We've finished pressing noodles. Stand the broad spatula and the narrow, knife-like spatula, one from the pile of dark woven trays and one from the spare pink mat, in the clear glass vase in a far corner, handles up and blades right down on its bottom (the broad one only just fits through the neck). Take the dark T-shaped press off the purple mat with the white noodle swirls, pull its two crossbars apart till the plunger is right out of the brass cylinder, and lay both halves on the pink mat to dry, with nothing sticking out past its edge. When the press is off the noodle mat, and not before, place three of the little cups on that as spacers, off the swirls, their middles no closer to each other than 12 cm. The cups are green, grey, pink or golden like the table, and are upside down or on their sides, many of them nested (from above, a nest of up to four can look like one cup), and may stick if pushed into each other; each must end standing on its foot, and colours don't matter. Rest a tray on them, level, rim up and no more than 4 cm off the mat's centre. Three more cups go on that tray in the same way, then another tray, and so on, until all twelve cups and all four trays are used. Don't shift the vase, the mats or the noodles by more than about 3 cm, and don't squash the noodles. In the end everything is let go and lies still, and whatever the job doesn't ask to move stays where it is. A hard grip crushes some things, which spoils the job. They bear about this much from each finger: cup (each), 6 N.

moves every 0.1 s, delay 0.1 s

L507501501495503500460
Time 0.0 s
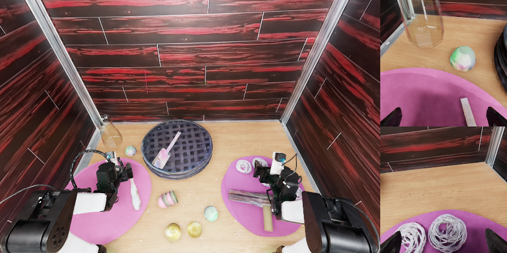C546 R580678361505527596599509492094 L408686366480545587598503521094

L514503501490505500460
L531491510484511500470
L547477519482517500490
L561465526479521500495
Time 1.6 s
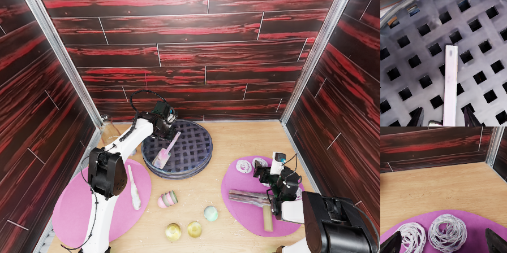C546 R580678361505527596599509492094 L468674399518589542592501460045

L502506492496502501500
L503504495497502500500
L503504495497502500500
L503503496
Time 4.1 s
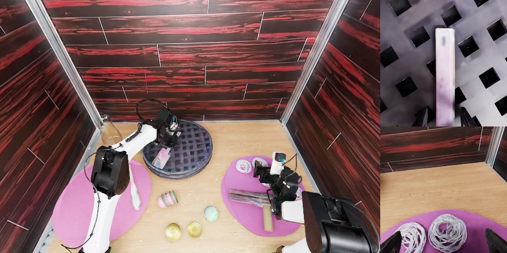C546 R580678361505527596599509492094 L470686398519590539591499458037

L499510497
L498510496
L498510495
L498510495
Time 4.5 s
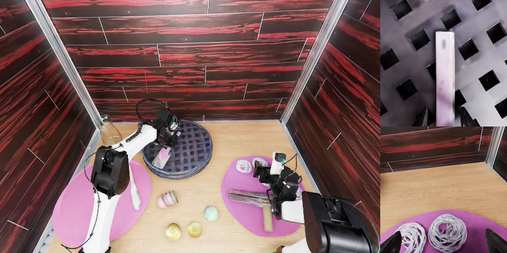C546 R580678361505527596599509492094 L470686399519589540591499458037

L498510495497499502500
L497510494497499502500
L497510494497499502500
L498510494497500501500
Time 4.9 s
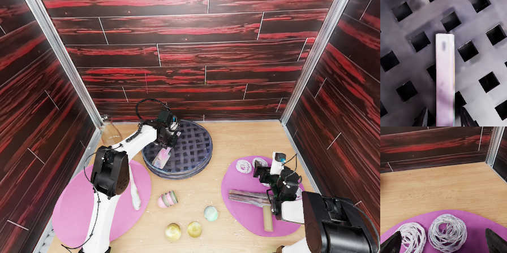C546 R580678361505527596599509492094 L471686399519589541591500458037

L497509494496500501500
L498509494496500501500
L497507494496500501500
L497506493496500502500
L497503493496499501463
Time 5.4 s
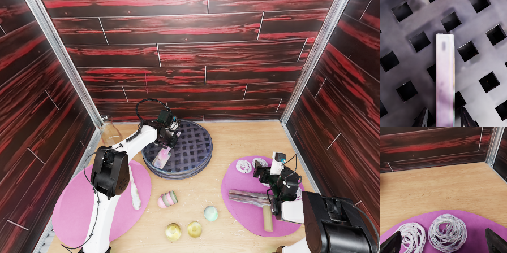C546 R580678361505527596599509492094 L471686399519589542591500458037

L497502494496499501463
L497502494496500501482
L498502494496500501482
L497500493496500501482
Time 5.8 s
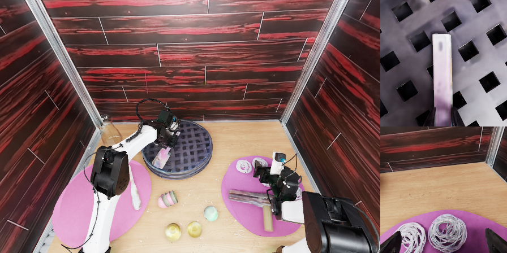C546 R580678361505527596599509492094 L470686399519589542591500458019

L497499492495500501490
L497491491495500502490
L497483491495500502490
L492468490498500500490
L486455490501500499490
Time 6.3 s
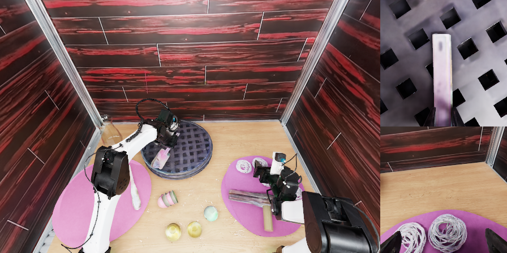C546 R580678361505527596599509492094 L470686397517591537591500458019

L469451479504498498490
L452447467505497498490
L434451458507494497490
L427454462510491497490
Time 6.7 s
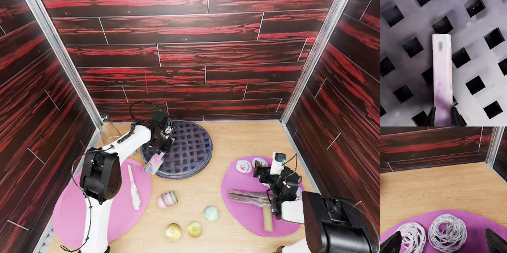C546 R580678361505527596599509492094 L457682383514594531592499460019

L427464461511491497490
L431471461510491497490
L433474462511491498490
L433474463511491498490
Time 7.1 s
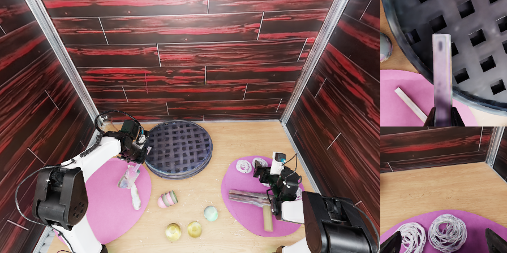C546 R580678361505527596599509492094 L435679368511594532595499470019

L434483467512490499490
L435492469513489499490
L441510474512488500490
L447522478511488501490
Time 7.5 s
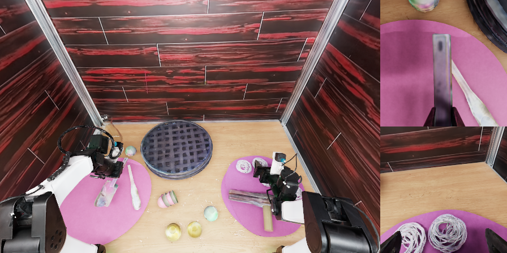C546 R580678361505527596599509492094 L409683349505594535599499488019

L461524490511491501490
L470521500512494502490
L482511512513497502490
L488508518512499502490
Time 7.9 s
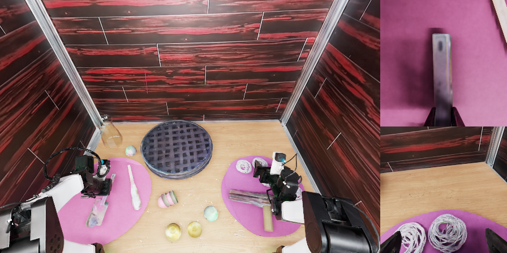C546 R580678361505527596599509492094 L400697340502594534600499498019

L492503519510500502490
L494502514508500501490
L495499508505500501490
L496497505504499500490
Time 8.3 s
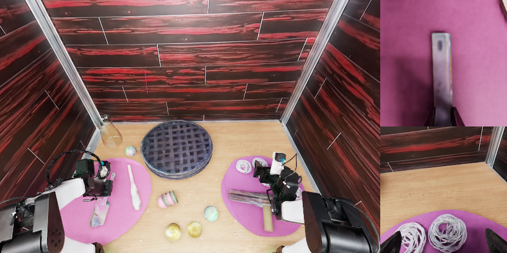C546 R580678361505527596599509492094 L399700344502592540600500497019

L496497504503499500527
L496497504502499500527
L496498503502499500522
L497498501
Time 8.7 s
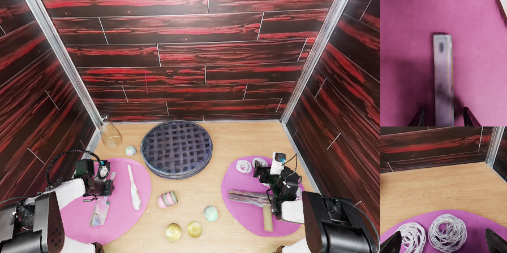C546 R580678361505527596599509492094 L399700344501591541600500497044

L497498501
L497498501
L498498501
L498498501
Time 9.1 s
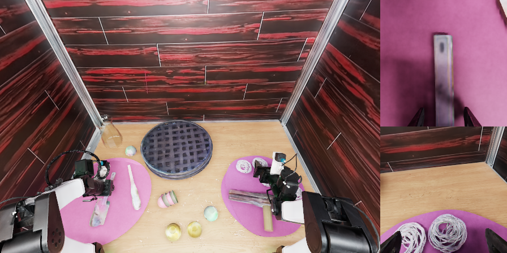C546 R580678361505527596599509492094 L399700344502591542600499497044

L498498501
L498498501
L499498501
L499498501
L499498501
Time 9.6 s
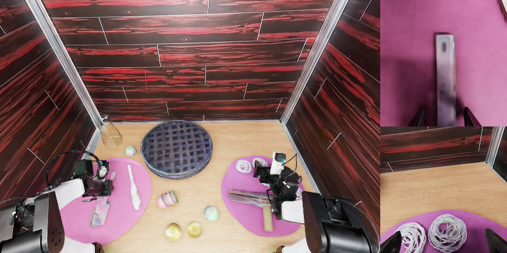C546 R580678361505527596599509492094 L398699344501591542600500498044

L500498501
L500498501
L500498501
L500498501
L500498501
L500498501
L500498501
L500498501
L500498501
L500498501
L500498501
L500499501
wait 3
L500496499497500500500
L501493496494499499500
L500489504484498499500
L500486512475498499500
L501489530468499499500
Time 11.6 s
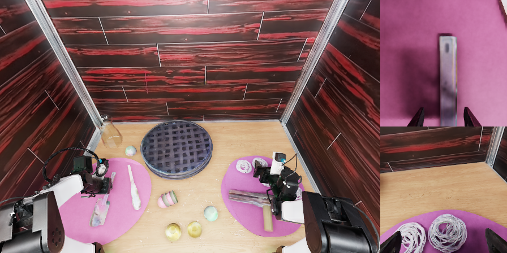C546 R580678361505527596599509492094 L397694348501594534600500498044

L503496535463499498500
L504502526467498498500
L504504514474498499500
L504505492480497499500
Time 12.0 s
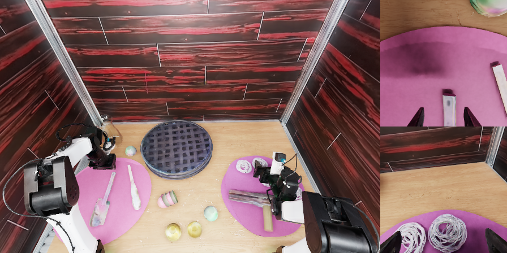C546 R580678361505527596599509492094 L397691368501599513600500496044

L504507484485497499500
L504509483489498499500
L503510487491498499500
L502509492494498500500
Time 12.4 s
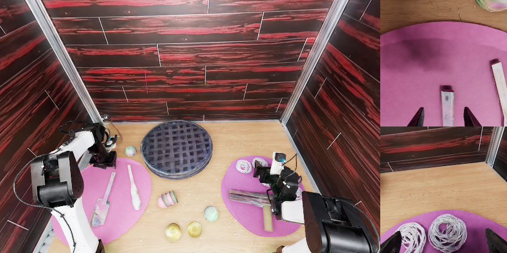C546 R580678361505527596599509492094 L398690365501600504600499496044

L502509494495498500500
L502508496496499500500
L502505497
L501502499
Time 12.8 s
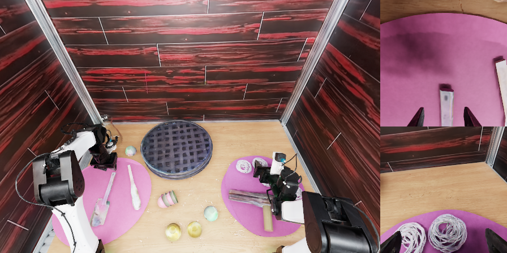C546 R580678361505527596599509492094 L398692364501600500600499498044

hold
hold
hold
L500502500501500500493
L500504499501499500493
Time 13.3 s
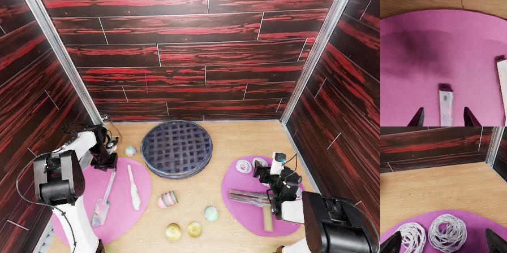C546 R580678361505527596599509492094 L398692364501600500600499498042

L501510495501499500495
L502516490
L502519489
L501516493
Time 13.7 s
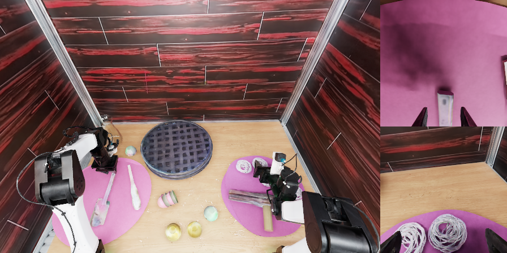C546 R580678361505527596599509492094 L399697360501600496600499499037

L500511499504500500500
L499508502504500501500
L499504503504500500500
L499505503504500500500
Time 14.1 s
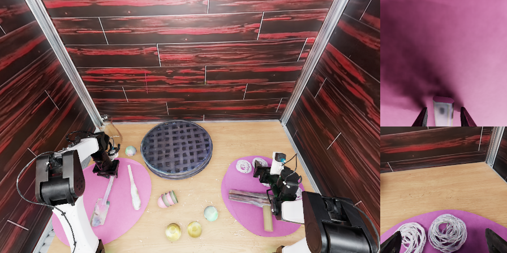C546 R580678361505527596599509492094 L399700359501600496600498499037

L499505503504500500500
L499505503503500500500
L499505503503500500500
L499505503503500500500
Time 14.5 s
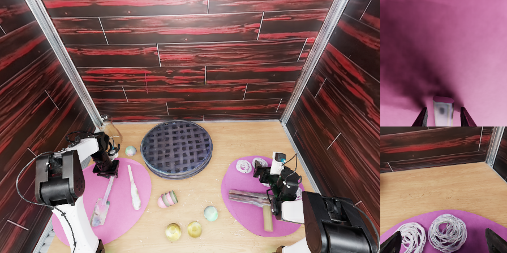C546 R580678361505527596599509492094 L399700359501600496600499499037

L499505503503500500500
L499505503503500500500
L499505503503500500500
L499505503503500500500
L499503502503500500463
L499502502503500500463
L499501500502500500481
L499500500502500500482
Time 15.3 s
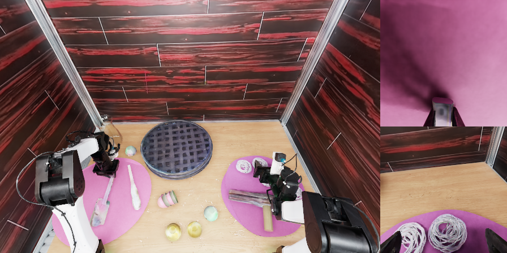C546 R580678361505527596599509492094 L399700359501600497600499499019

L500500501502500500482
hold
L500499500
L500497499
L500490498
L500484496501500500490
L499465501504499501490
L498447506508499502490
L495422515519497504490
L493407520527497506490
L492401523534496508490
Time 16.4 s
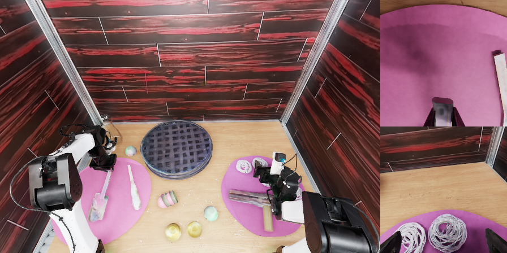C546 R580678361505527596599509492094 L398683363499599511600501500019

L490400527538495509490
L489402530541494509490
L489401535544494509490
L488397538547494509490
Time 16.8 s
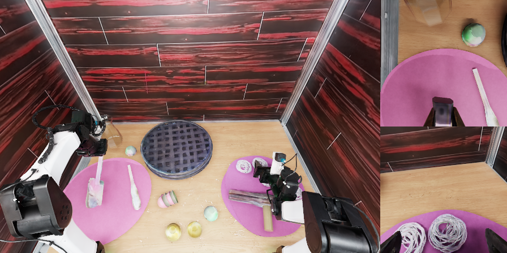C546 R580678361505527596599509492094 L396656369491589545600507507019

L488392539549494508490
L488387539550494508490
L489381538552495508490
L489377536553495508490
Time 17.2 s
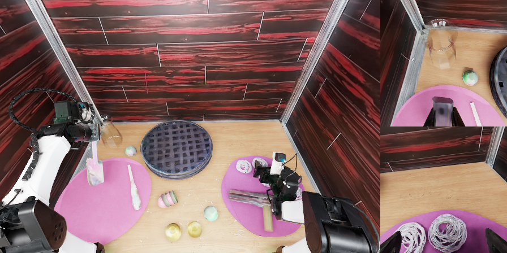C546 R580678361505527596599509492094 L393632379483564575598508516019

L490373532555496508490
L491376531553496507490
L492379528551497506490
L491399531542498506490
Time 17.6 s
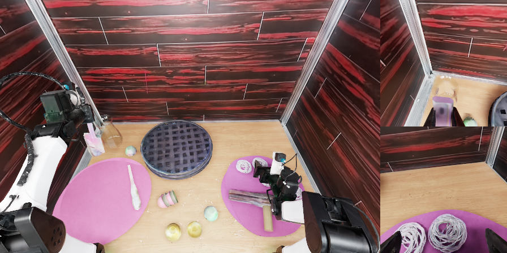C546 R580678361505527596599509492094 L391607389478529593597504522019

L490423537533499505490
L488454542522499503490
L486472544515499502490
L486477540513499502490
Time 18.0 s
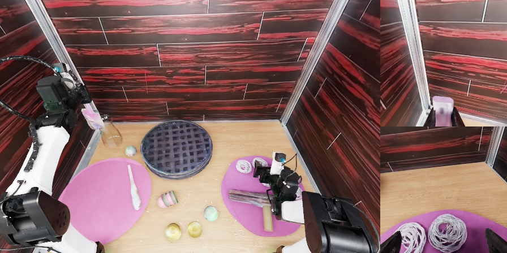C546 R580678361505527596599509492094 L388596403477511597597501523019

L487475535513499503490
L490475524514500503490
L491477516514500503490
L494484506513500503490
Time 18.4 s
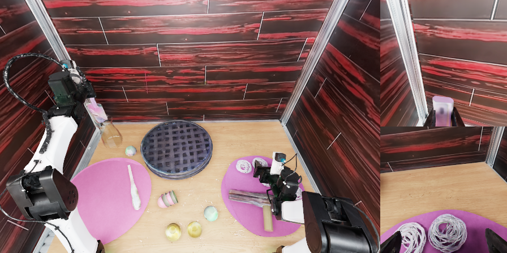C546 R580678361505527596599509492094 L386599414477510597597501523019

L495490501513500503490
L495499498512500503490
L495503496510499503490
L496494494512499503490
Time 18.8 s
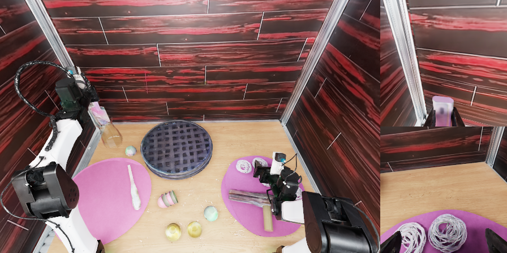C546 R580678361505527596599509492094 L386608416477510597597501523019

L496485492513499504490
L498479492513500503490
L498476491512500503490
L498474491511500503490
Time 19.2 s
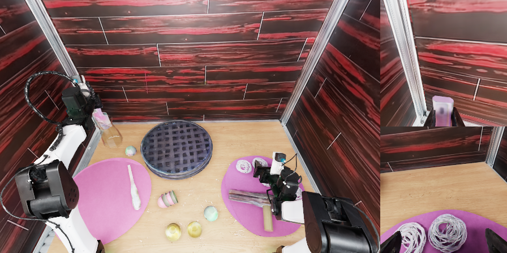C546 R580678361505527596599509492094 L385616417476510597597501524019

L498471491510500503490
L498467491511500503490
L498466491511500503490
L498466491511500503490
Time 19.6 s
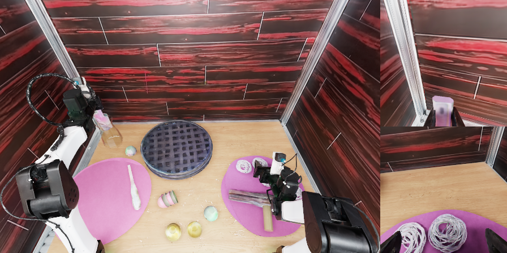C546 R580678361505527596599509492094 L385617417476510597597501524019

L498466491511500503490
L498468492510500503490
L498473493509500502490
L499483496506500502490
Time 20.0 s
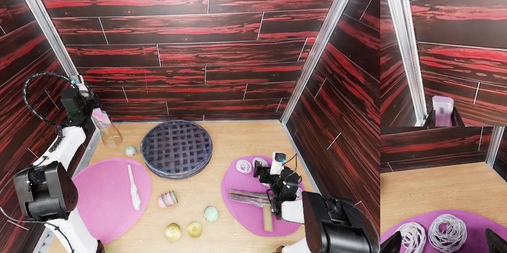C546 R580678361505527596599509492094 L385610415475502597597500525019

L500494499
L501503502
L501507502
L500507502
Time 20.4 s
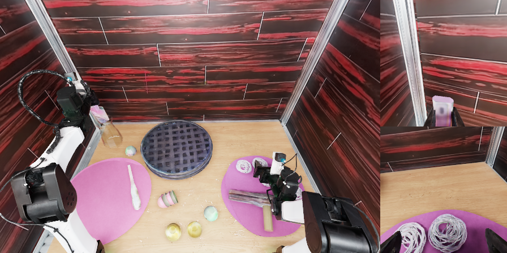C546 R580678361505527596599509492094 L385607414475498597597500525019

L500506502
L501505502
L500505502
L500504502
L500504502
L500504502
L500504502
L500504502
L500504502
L500504502
L500503502
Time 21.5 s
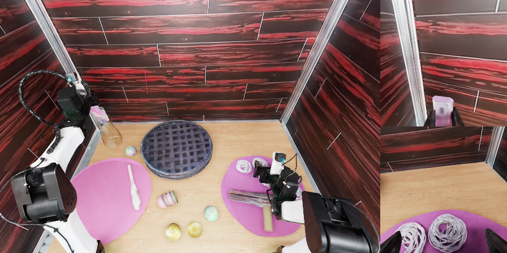C546 R580678361505527596599509492094 L385607414475499597597501525019

L500503501
L500502501
hold
hold
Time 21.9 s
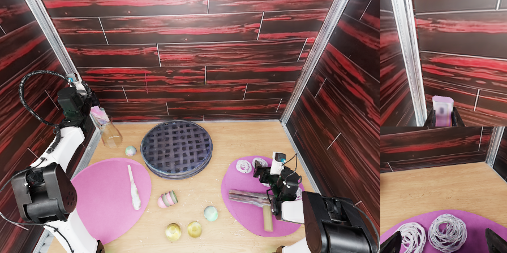C546 R580678361505527596599509492094 L385608415475500597597501525019

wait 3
L500501500
L500503500
L500506500
L500509500
L500509500
L500509500
L500508500
L500506500
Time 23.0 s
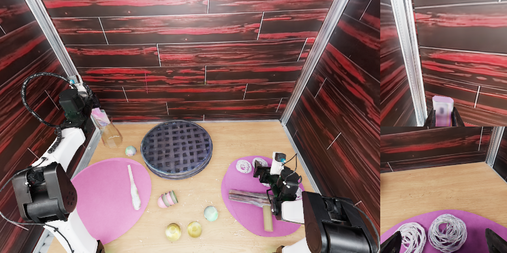C546 R580678361505527596599509492094 L385611415475501597597501525019

L500507500
L500508500
L500508500
L499509500
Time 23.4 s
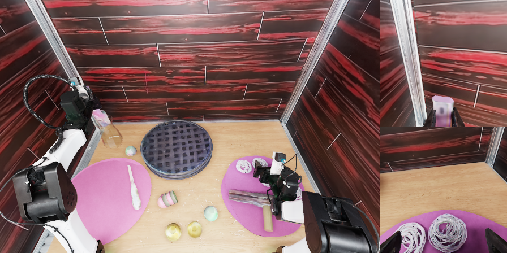C546 R580678361505527596599509492094 L385613415476500597597500524019

L499511500
L499511500
L499512500
L498513500
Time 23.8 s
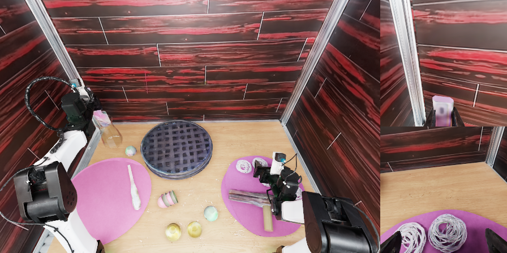C546 R580678361505527596599509492094 L385614415477499597597500523019

L498514500
L500500500500500500490
hold
hold
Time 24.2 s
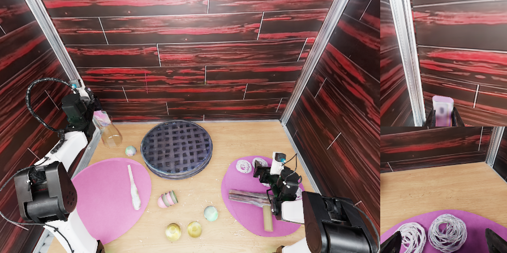C546 R580678361505527596599509492094 L385614415477498597597501523019

hold
hold
L499499500
L499496499
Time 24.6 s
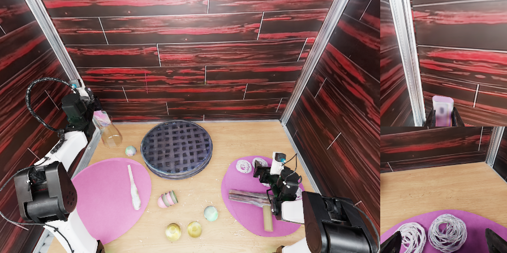C546 R580678361505527596599509492094 L385614415477498597597501523019

L499493499499499500490
L499489497
L499486496500499500490
L499486495
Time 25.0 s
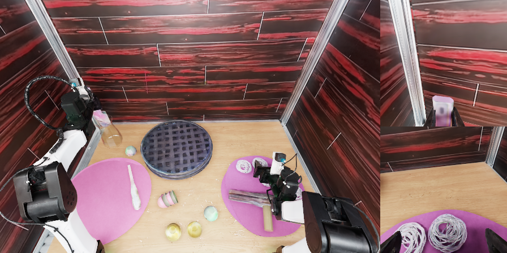C546 R580678361505527596599509492094 L385613415477501597597501523019

L499486494
L499486494
L499486494
L499485494503499500490
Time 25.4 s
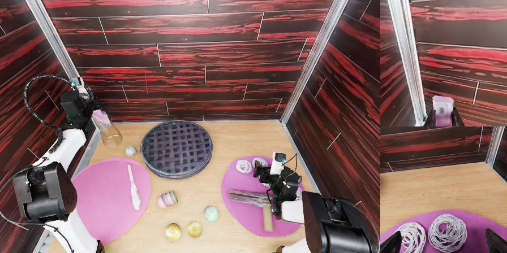C546 R580678361505527596599509492094 L385614415477503597597501523019

L499483494503499500490
L499483494504499501490
L499484494504499501490
L499485495504499501490
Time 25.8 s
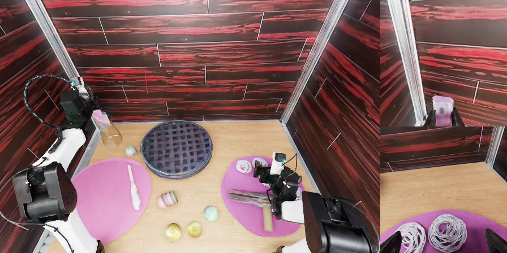C546 R580678361505527596599509492094 L385614415477504597597501523019

L499485495504499501490
L500486495504499501490
L500487496503499500490
L500491497
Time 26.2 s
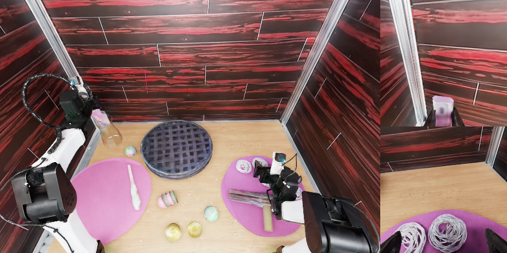C546 R580678361505527596599509492094 L385611414476502597597501524019

L500496499
hold
hold
hold
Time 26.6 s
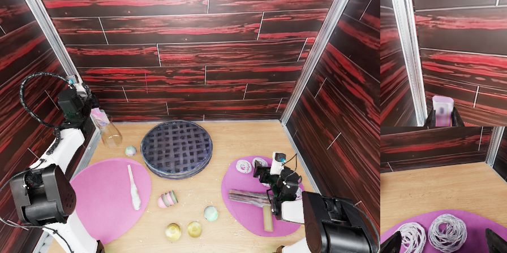C546 R580678361505527596599509492094 L385609413476501597597500524019

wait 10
L500504501
L500506501501500501490
L500508501
L500513501
L500518501
L500522501497500500490
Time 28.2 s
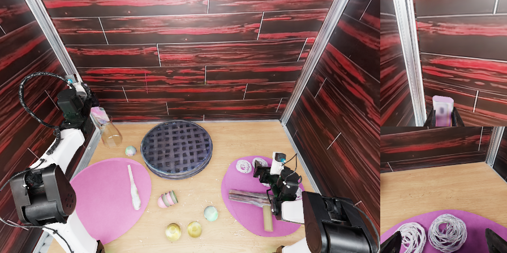C546 R580678361505527596599509492094 L385608413476497597597500524019

L500522501497500500490
L500521501497500500490
L500522501497500500490
L500523501497500500490
